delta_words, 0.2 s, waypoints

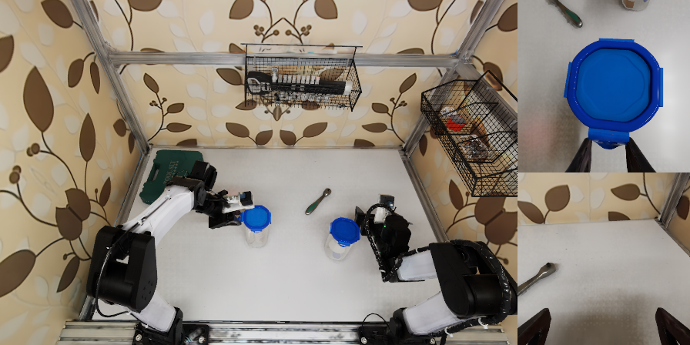R 377 792 493, 8 34 94, 100 1 -9, 95. L -67 747 441, 59 80 12, 8 9 -99, 33. Camera 885, 0 77 64, 100 0 0

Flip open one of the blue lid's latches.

R right 0 L left 19 down 8 near 7 tipnear 3 cw 1 tipleft 17 close 7
